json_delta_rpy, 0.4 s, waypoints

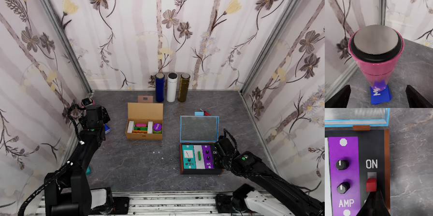R 186 -239 79, 41 -2 -91, -4 -100 1, 2. L 387 405 194, 76 44 -48, 50 -86 -1, 85. Camera -116 62 882, 62 -2 -78, -1 -100 1

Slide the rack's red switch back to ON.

{"right": {"position": {"x": 13.2, "y": 5.7, "z": 7.8}, "rotation": {"roll": 0.9, "pitch": -2.5, "yaw": 0.1}}, "left": {"position": {"x": 0.1, "y": 0.3, "z": 0.0}, "rotation": {"roll": 0.1, "pitch": 0.0, "yaw": 0.1}}}
